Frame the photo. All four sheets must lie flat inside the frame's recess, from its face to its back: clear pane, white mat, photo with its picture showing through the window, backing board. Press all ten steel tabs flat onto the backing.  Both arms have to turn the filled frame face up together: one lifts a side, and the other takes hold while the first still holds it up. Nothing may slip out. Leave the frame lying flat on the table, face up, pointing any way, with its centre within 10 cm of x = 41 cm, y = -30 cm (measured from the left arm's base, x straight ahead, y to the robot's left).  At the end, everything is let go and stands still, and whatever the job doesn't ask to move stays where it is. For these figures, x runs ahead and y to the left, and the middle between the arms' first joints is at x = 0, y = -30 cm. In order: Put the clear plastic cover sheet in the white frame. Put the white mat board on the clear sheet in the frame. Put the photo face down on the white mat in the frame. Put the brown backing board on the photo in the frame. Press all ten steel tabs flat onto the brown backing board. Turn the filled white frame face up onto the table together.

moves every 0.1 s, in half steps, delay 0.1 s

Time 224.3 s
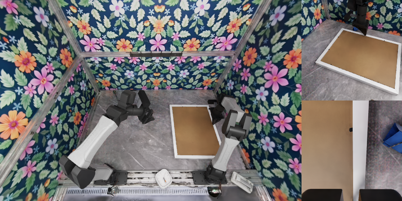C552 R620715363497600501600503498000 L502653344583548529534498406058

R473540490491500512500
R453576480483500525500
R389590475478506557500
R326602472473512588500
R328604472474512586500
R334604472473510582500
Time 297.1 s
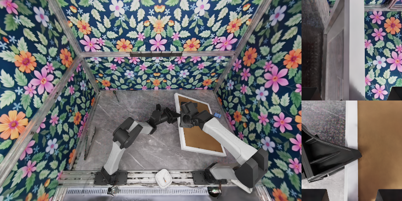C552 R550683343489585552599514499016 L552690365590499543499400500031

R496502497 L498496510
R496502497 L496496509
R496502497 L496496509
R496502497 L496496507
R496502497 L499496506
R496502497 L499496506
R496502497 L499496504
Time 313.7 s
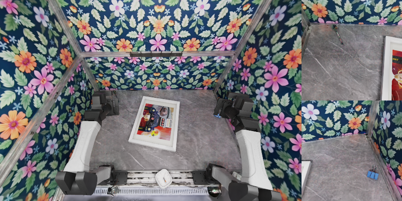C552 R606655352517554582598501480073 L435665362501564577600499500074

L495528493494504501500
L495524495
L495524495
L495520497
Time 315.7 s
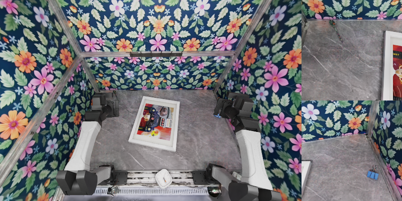C552 R606655352517554582598501480073 L435669361502566575600499498074

done
